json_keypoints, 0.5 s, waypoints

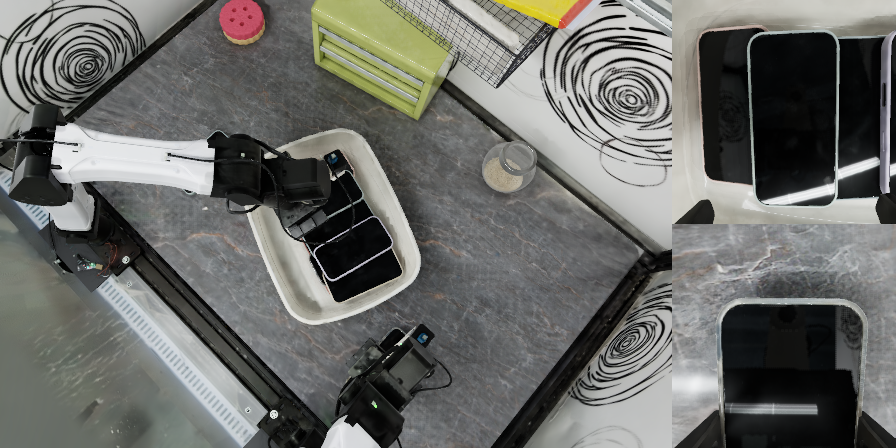R 207 -308 42, 27 -1 -96, 0 -100 1, 76. L 324 13 110, 31 -9 -95, -29 -96 -1, 93. Camera 187 -200 902, 18 17 -97, 68 -73 0
{"right": {"points": [174.3, -307.5, 157.5, 207.3, -260.7, 41.7, 206.8, -356.3, 42.4]}, "left": {"points": [286.0, 23.9, 223.0, 307.3, -40.8, 109.1, 340.1, 67.8, 110.0]}}

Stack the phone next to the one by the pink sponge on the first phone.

{"right": {"points": [177.2, -307.5, 162.2, 216.9, -266.3, 48.9, 216.6, -348.6, 48.8]}, "left": {"points": [286.0, 23.9, 223.0, 307.3, -41.1, 109.1, 340.2, 68.1, 110.0]}}
